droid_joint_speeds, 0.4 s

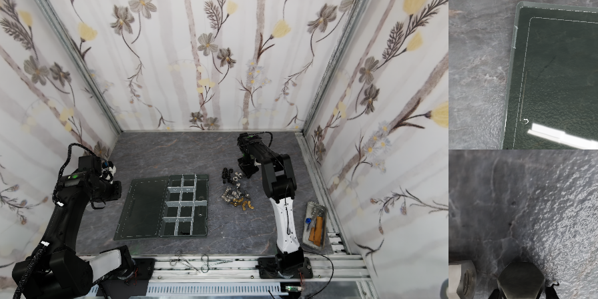R joints 15 131 104 -64 0 77, 422 -191 18, -1 -1 -100, -88 -47 2, 28. L joints 16 67 59 -64 3 5, 238 365 162, 32 5 -95, 16 -99 0, 20. Camera -130 -74 887, 64 0 -77, -1 -100 0

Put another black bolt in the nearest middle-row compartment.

[0.00, 0.00, 0.00, 0.00, 0.00, 0.00, 0.69, 0.00, 0.00, 0.00, 0.00, 0.00, 0.00, 0.79]
